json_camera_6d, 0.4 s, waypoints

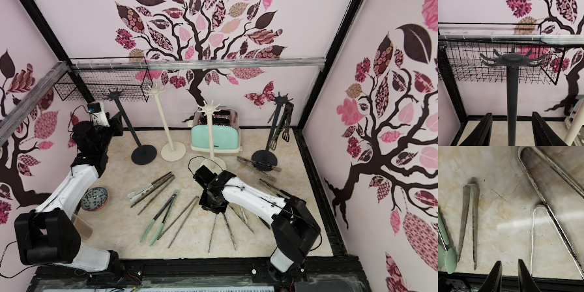R -36 253 807, -21 58 78, 94 34 0, 20. L -422 -124 796, -1 -76 65, 100 -2 0, 45. Camera 883, -2 -64 -77
{"right": {"position": [-0.036, 0.253, 0.807], "rotation": [0.265, -0.737, 0.622, 0.940, 0.340, 0.003], "gripper": 0.020}, "left": {"position": [-0.422, -0.124, 0.796], "rotation": [-0.015, -0.646, -0.763, 1.000, -0.020, -0.002], "gripper": 0.045}}

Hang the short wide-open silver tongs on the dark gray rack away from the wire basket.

{"right": {"position": [-0.026, 0.292, 0.807], "rotation": [0.261, -0.739, 0.621, 0.965, 0.219, -0.145], "gripper": 0.020}, "left": {"position": [-0.422, -0.123, 0.796], "rotation": [-0.015, -0.648, -0.761, 1.000, -0.020, -0.002], "gripper": 0.045}}
